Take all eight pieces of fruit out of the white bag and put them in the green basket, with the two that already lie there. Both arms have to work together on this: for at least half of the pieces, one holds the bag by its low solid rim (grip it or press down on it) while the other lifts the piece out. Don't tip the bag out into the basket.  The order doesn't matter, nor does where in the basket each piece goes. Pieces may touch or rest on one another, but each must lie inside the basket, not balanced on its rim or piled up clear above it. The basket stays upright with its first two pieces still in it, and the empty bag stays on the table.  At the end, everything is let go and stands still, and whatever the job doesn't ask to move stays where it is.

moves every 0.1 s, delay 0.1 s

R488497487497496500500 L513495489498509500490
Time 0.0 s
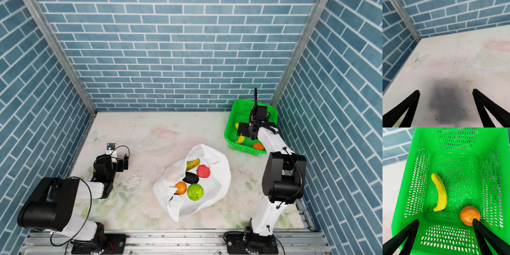C551 R579693398510582556597505476094 L407707374484542589598518509094

R477494475495492500500 L525490479497517499490
R462491456492487499500 L539485466496527499482
R449486443490484499500 L549484460494533499487
R443484436490482499500 L555493456491538500480
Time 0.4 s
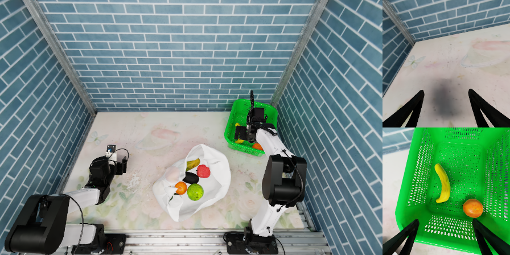C551 R572693391507586551598503483094 L412701368497542591598518495076

R443488434489482499500 L558501453488540500486
R446497430487483498500 L557510450485540500480
R447501429485483498500 L557513448485541500487
R449503428484483498500 L555511449486541500481
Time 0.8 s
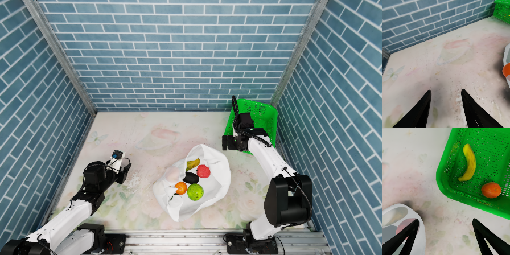C551 R552688373496590544600502504094 L428697356529547584590517460050

R452503429485485498500 L554505451488541499487
R453505428485486498500 L553500454491541499480
R454507428484487497500 L551497455493541498487
R456509430484487497500 L550499455493540497481
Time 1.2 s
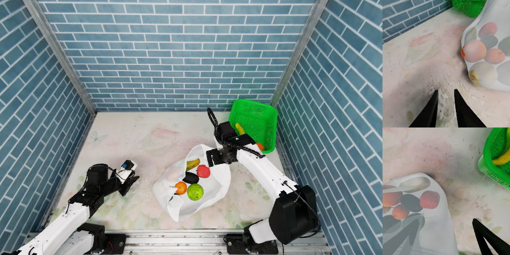C551 R532688353489595531596503526094 L443700342556556560568510427026

R458511432485488497500 L549502454493540497487
R467510441487491497500 L545502457494537497484
R474510449488494497500 L540500461495533496491
R489508468491499497500 L527495475498522496500
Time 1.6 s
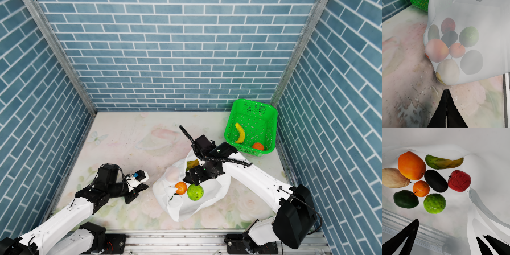C551 R516690335486598517590505543094 L456704329574561530536502407000

R499507482494502497500 L516492486499513496500
R505506491496503497500 L508490494500507496500
R506505493497503498500 L506490497500505496500
R506505494497502498500 L506491497500504496500
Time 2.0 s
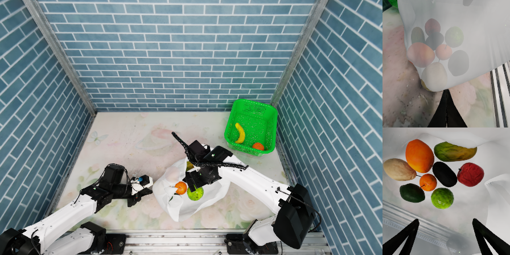C551 R513690330486598513589506544094 L460704325577560520525501403000

R506505494497502498500 L505491497500503497500
R505504495497501498500 L504492498500503497500
R504502496 L503495498
R502501497 L502497498
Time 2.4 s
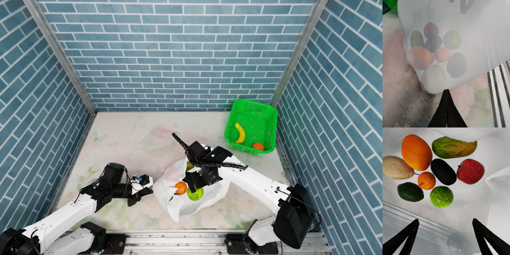C551 R514691329488599512590506543094 L461702325579558518523500403000

R501501498
hold
hold
hold
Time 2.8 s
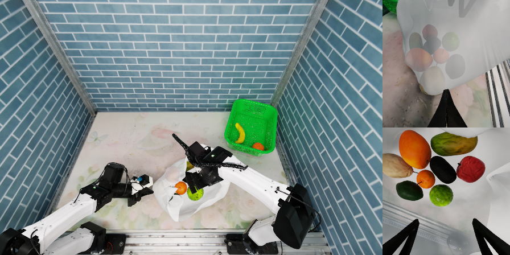C551 R514691328489599511590506543094 L462702324580557517521500402000

hold
L507510497500498501500
L515519493500497501500
L515526494500496501500
L508530500500493501500
L502527509501491501500
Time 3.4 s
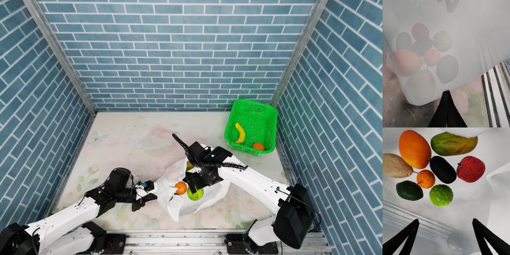C551 R514691328489599511590506543094 L467706319581558513517498401000

L500525511503492500500
L498521510504494500500
L496518508504495500500
L494515508504496500500
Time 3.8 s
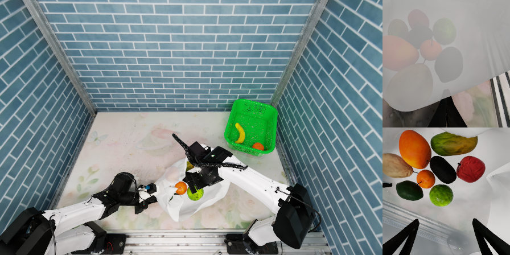C551 R514691328489599511590506543094 L467714320580559515521497402000

L493515507504496500500
L492515503502496501500
L491514500501496502500
L490514499499496504500
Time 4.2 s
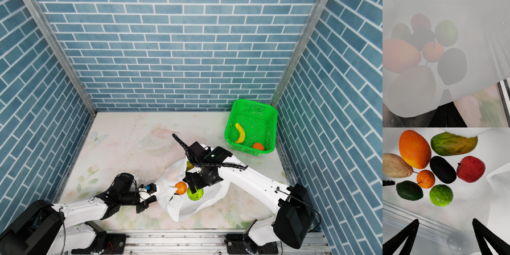C551 R514691328489599511590506543094 L468715321582555517521500402000

L490514499498496504500
L490515499498496504500
L490515499498496504500
L491514498498496505500
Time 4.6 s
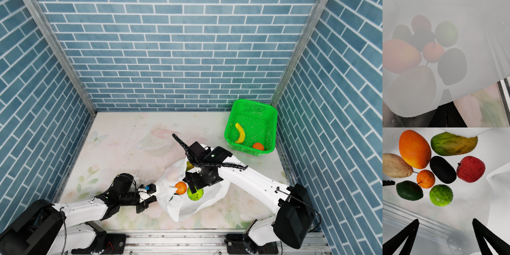C551 R514691328489599511590506543094 L468715321582554518520501402000

L491514498497496505500
L491514498497496506500
L491514498497496505500
R494514499500498500500 L491514498497496506500
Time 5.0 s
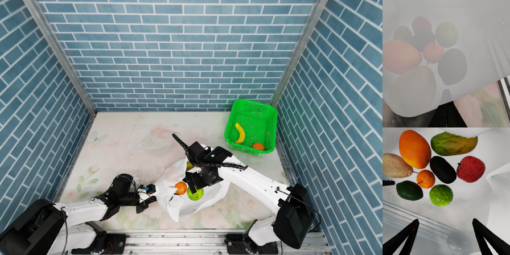C551 R514691328489599511590506543094 L468715321583553518520502402000

R489528498500496500500 L491514498496496506500
R485540498500495500500 L491514498496496506500
R480544500501494501500 L491513498496496506500
R480541505502496502500 L491514498496496506500
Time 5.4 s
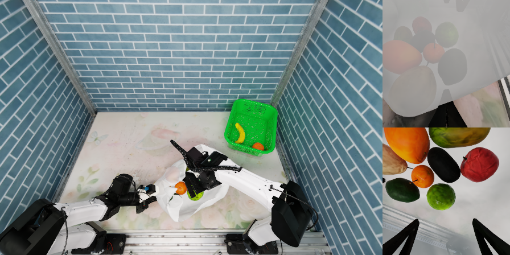C551 R513700326491599508589505545094 L468715321583553518520502402000

R482537508503498503500 L491514498496496506500
R484533510504499504500 L491513498496496506500
R486531510503499504500 L491514498496496506500
R488525509503499503500 L491514498496496506500
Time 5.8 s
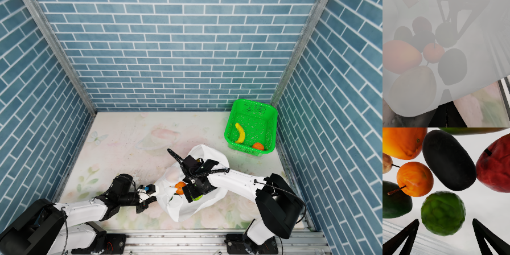C551 R510713326491599508588505547094 L468715321583553518521502402000

R489520508503499503500 L492513498496496506500
R491512507503500502500 L492513498496496506500
R493507505 L491514498496496506500
R495503503 L492513498496497505500
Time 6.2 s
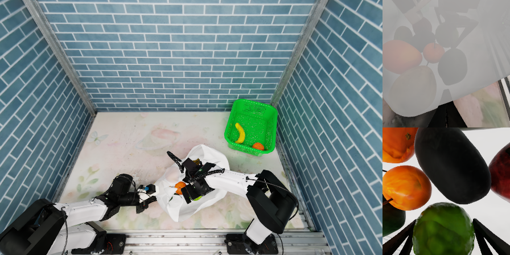C551 R508718328489599509588506548094 L468715322583553519521502402000

R497503502 L492513497496497505500
R498503501 L492512497496497505500
R498503501 L493511497496497505500
R499503501 L493511497496497505500
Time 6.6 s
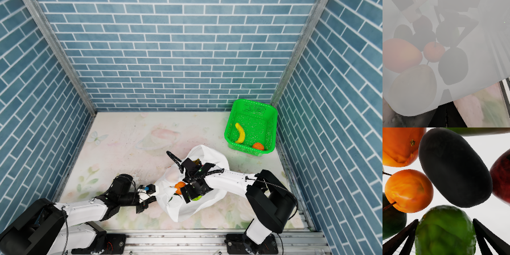C551 R507719328488599510588506548094 L468715322582553519521502402000

R500502501 L493511497496497505500
R501501501500500500460 L493511497496497505500
R501500500500500500460 L493511497497498504500
R501500500500500500460 L493510497497498504500
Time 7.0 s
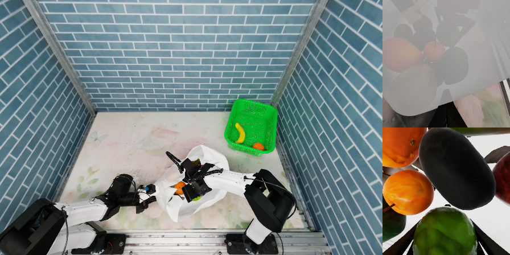C551 R507719329488599510587506548072 L468716322582554519522502402000

R501500500500500500460 L494510497497498504500
R501500500500500500460 L494510497497498504500
R501500500500500500460 L494510497497498504500
L494510497497498504500
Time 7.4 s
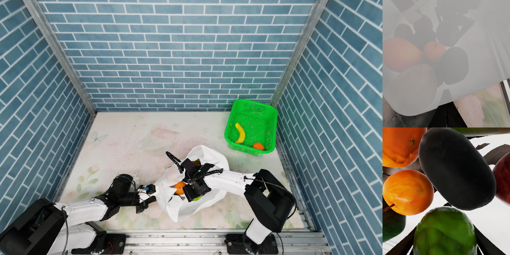C551 R507719329488599510587506548068 L467716322582554519522502402000

L494510497496498504500
L494510497497498504500
L494510497497498504500
L494510496496498504500
L494510497497498504500
L494510497497498504500
L494510497497498504500
R500483500 L494510497497498504500
R500467500 L494510496497498504500
R505447508503501500490 L494510497497498504500
R508432517507503500490 L494509496497498504500
R519427526512505499490 L494509496497498504500
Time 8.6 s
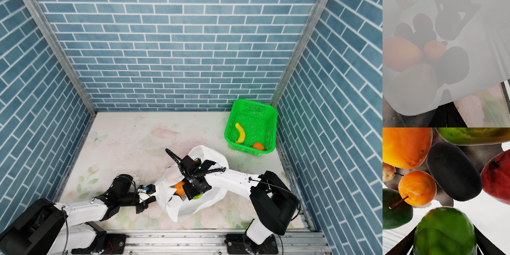C551 R507711330488599511588505548068 L467716322582554519522502402000

R529428531514506496490 L494510496497498504500
R541441541514506494490 L495509496496498503500
R546451549515506493490 L495509496497498503500
R551468558515505494490 L495509496497498503500
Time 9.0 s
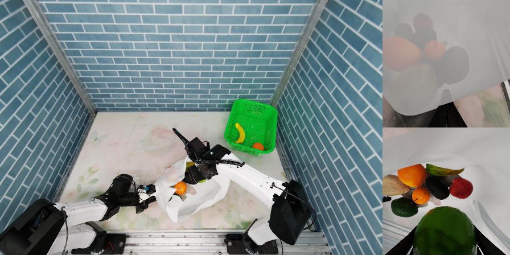C551 R515691341490596526592499540068 L467716322582554520522502402000

R551477561515503494490 L495509496496498503500
R548481566517502495490 L495509496496498504500
R543481573519501497490 L495509496496498504500
R540483578521501497490 L495509496496498504500
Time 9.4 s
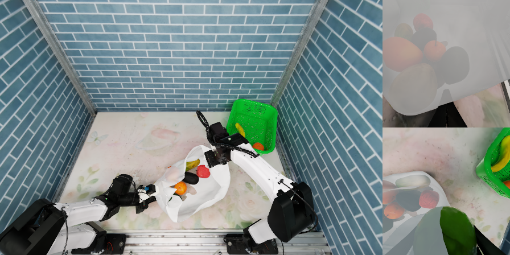C551 R534686358499593536595489530068 L467716322582554520522502402000

R540483580521501497490 L495509496496498504500
R540481582522501497490 L495509496496498504500
R540478584524501497490 L495509496496498504500
R541476585524501497490 L495509496496498504500
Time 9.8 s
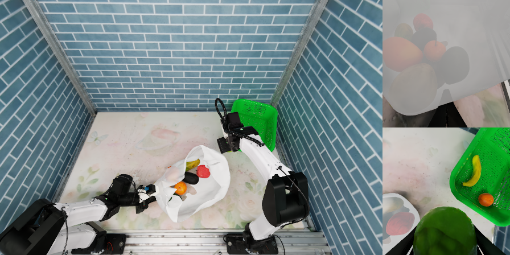C551 R550687378505588548596482523068 L467716322582554520522502402000

R541475584524501498490 L495509496496498504500
R540473584524501498490 L495509496496498504500
R540472582525501498490 L495509496496498503500
R533472572523501498490 L495509496496498503500
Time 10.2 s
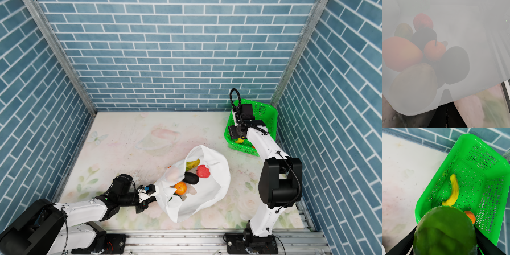C551 R566687399512580559596476514068 L467716322582554520522502402000

R527472563521500498490 L495509496496498503500
R514473544517499499490 L495509496496498504500
R504474531514498499490 L495509496496498503500
R499476520511498500490 L495509496496498503500
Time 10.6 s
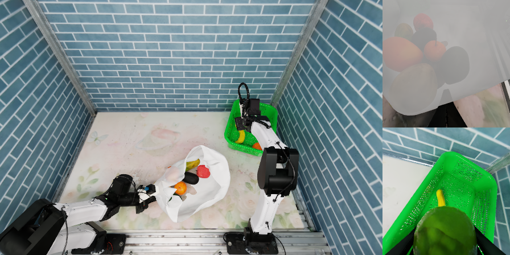C551 R575686412515573567596472509068 L467716322582554520522502402000

R498477518510498500490 L495509496496498503500
R499478517510498500490 L495509496496498503500
R498478517510498500490 L495509496496498503500
R499481515508499500490 L495509496496498504500
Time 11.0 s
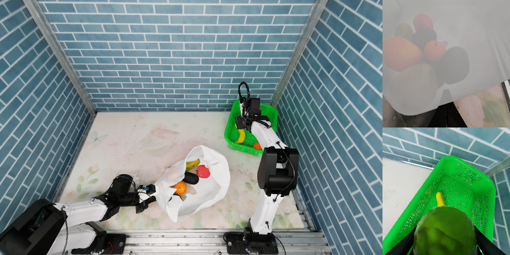C551 R575684414514570569596472509068 L467716322582554520522502402000

R499487510506499500490 L495509496496498503500
R499495505 L495509496496498503500
L495509496496498503500
R500504499 L495509496496498503500
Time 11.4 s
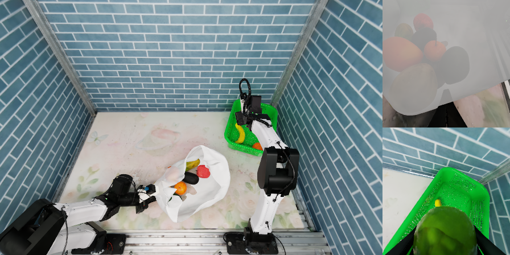C551 R574679418514565575595471507068 L467716322582554520522502403000

R500505498 L495510496496498504500
R500505497 L495509496496498503500
R500505497 L495509496496498503500
R500505498 L495509496496498503500
R500504498 L495509496496498503500
R500503498 L495509496496498504500
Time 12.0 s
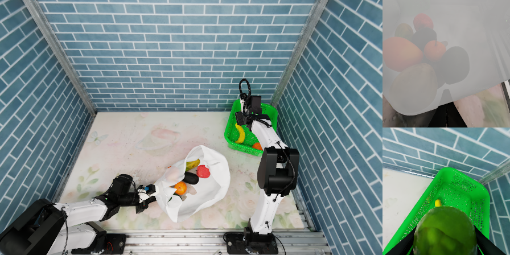C551 R574680418514565575595471508068 L467716322582554520522502403000

R500502498 L495509496496498503500
R500502499 L495509496496498503500
L495509496496498504500
L495509496496498504500
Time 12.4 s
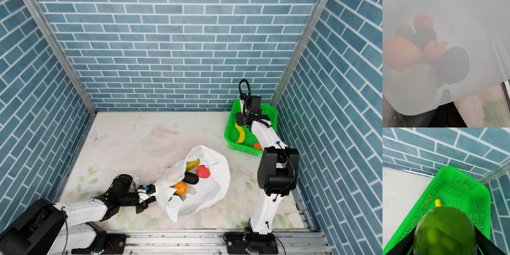C551 R574680417514566574595471508068 L467716322582554520522502403000

R508508512 L495510496496498503500
R516516524 L495509496496498503500
R526525538500501501490 L495509496496498503500
R533526547 L495509496496498504500
R534522551503501501490 L495509496496498504500
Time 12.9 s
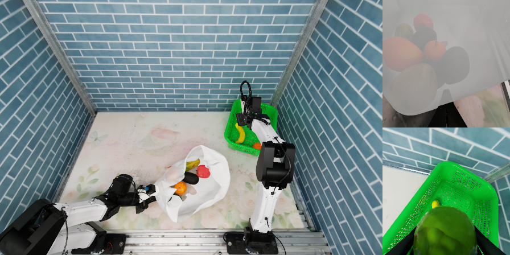C551 R580690424514569571596472508068 L467716322582554520522502403000

R532518552505500501490 L495510496496498504500
R529519551505499500490 L495509496496498503500
R528523548503498500490 L495509496496498503500
R522529539 L495509496496498503500
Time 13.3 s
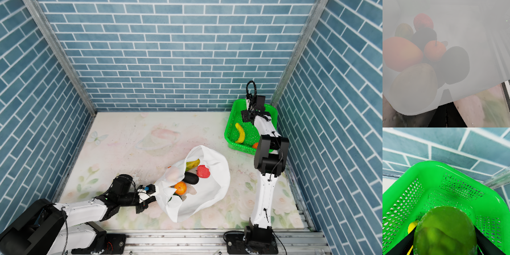C551 R591700441515566573596473505068 L467716322582554520522502403000

R516535530499499501490 L495509496496498503500
R507537514 L495509496496498503500
R501534506 L495509496496498503500
R499525499 L495509496496498503500
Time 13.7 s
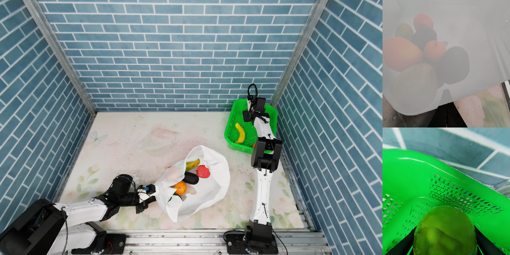C551 R597713450515566573596473505068 L467716322582554520522502403000

R499516501 L495510496496498503500
R500509503 L495509496496498503500
R500507503 L495509496496498503500
R500508501501499500521 L495510496496498503500
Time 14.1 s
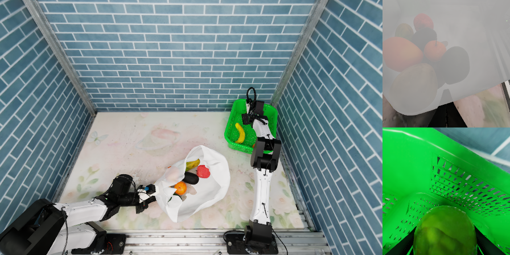C551 R597717450514567573596473506068 L467716322582554520522503403000

R500509500500499500521 L495509496496498503500
R500509499500499501518 L495509496496498503500
R500507499 L495509496496498503500
R500507499 L495509496496498503500
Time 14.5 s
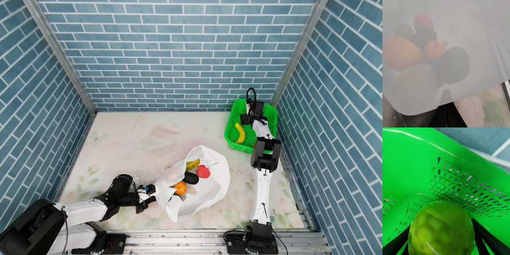C551 R596718451514565575596473506087 L467716322582554520522503403000

R500507498 L495510496496498504500
R500507497 L495510496496498504500
R501507497 L495509496496498503500
R501506497 L495509496496498503500
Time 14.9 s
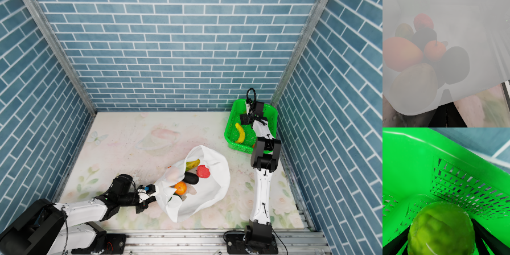C551 R596718451513564575596473506087 L467716322582554520522503403000

R500506497497501500500 L495509496496498503500
R500506497497501500500 L495510496496498504500
R500506497497501500500 L495509496496498504500
R500506497 L495509496496498503500
R500506497 L495509496496498503500
R500506497 L495510496496498503500
R500505498 L495510496496498504500
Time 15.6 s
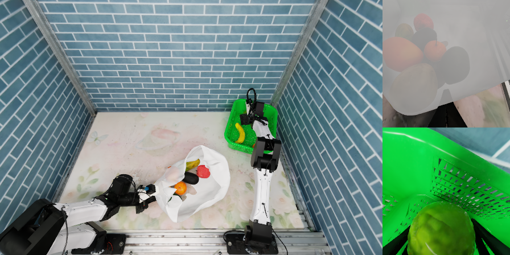C551 R596718451513565575596474506087 L467716322582554520522503403000

R500505498 L495509496496499504500
R500505498 L495509496496498503500
R500505498 L495509496496498503500
R500505498 L495509496496498503500
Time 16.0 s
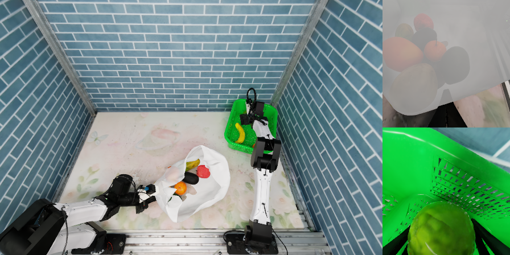C551 R596718451513565575596474507087 L467716322582554520522503403000

R500505498 L495509496496498504500
R500505498 L495509496496498504500
R500504498 L495510496496498503500
R501505498 L495510496496498503500
R501505498 L495509496496498503500
R501504498 L495509496496498504500
R500504498 L495509496496498504500
R497489491 L495509496496498503500
R493474484 L495510496496498504500
R489456475498498499500 L495509496496498503500
R485438472498496498500 L495509496496498503500
R477416473497488495500 L495509496496499504500
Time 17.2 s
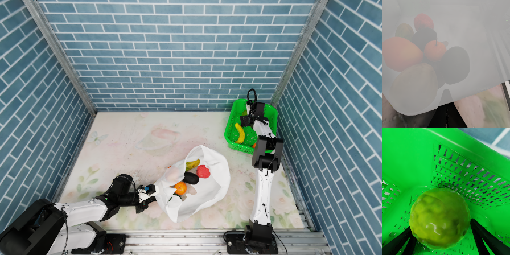C551 R596718444514570570597475506087 L467716322582554520522503403000

R471393477499482494500 L495509496496499503500
R462379475502476493500 L495509496496499503500
R456373470504472493500 L495509496496498504500
R447392457503470493500 L495509496496499504500
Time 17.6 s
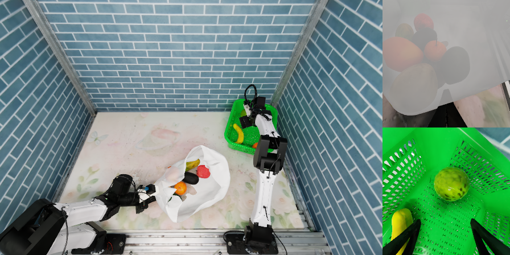C551 R590706433509581558594474523087 L467716322582554520522503403000

R441415449502470494500 L495509496496498504500
R437440441500471494500 L495509496496499504500
R437456441499472495500 L495509496496498504500
R439460444501473496500 L495509496496499504500
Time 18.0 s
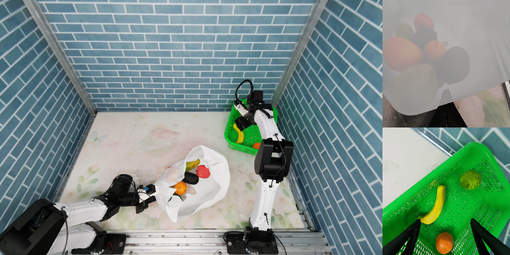C551 R573692414500588548582473550087 L467716322582554520522503403000

R442459447502474496500 L495509496496499504500
R443459447503474497500 L495509496496498504500
R444461447503475497500 L495509496496498504500
R445470445502475497500 L495509496496499504500
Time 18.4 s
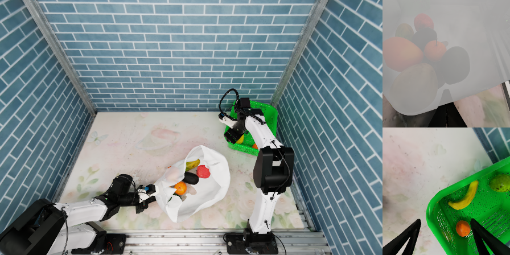C551 R555692393494594535565477572087 L467716322582554520522503403000

R446479445501476497500 L495509496496499503500
R448489446500476497500 L495509496496499503500
R449495447499477498500 L495509496496499503500
R451500450499478499500 L495509496496499504500
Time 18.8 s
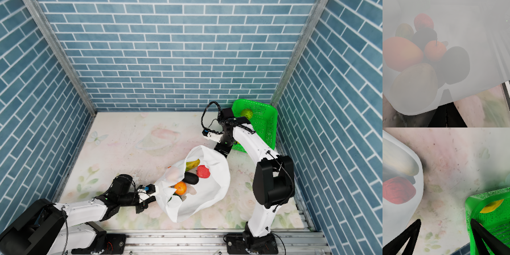C551 R539694372494597522543483589087 L467716322582554520522503403000

R452503453499479500500 L495509495496499504500
R458500463501483501500 L495509496496499504500
R463497471502486503500 L495509496496499504500
R475488488505492505500 L495509496496499503500
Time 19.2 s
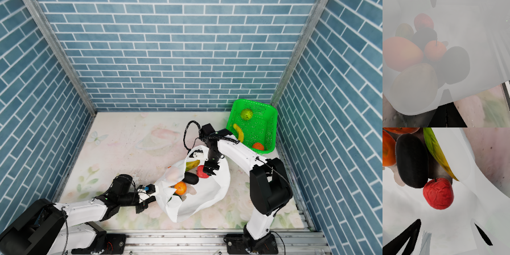C551 R525703354498600509521492597087 L467716322582554520522503403000

R484482500507496507500 L495509496496498503500
R489478507508499508500 L495509496496499504500
R490478508508500508500 L495509496496499504500
R489478508508500509500 L495509495496499504500
